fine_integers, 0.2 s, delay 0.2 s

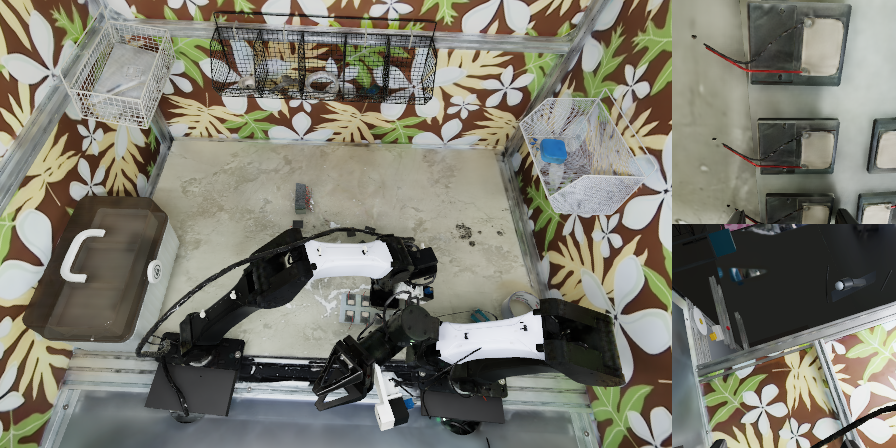R -96 4 272, -69 70 16, 30 8 95, 49. L 171 -115 19, 1 0 -100, -100 3 -1, 39. Camera -169 -16 926, 52 3 -85, 9 -100 2
-9631,384,27174,4123,-15997,-16852,4915,17141,-11526,1924,-21861,22486,-46,3878

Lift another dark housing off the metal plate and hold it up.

-9629,387,27180,4123,-15996,-16853,4884,17058,-11302,1019,-21830,22453,216,3832
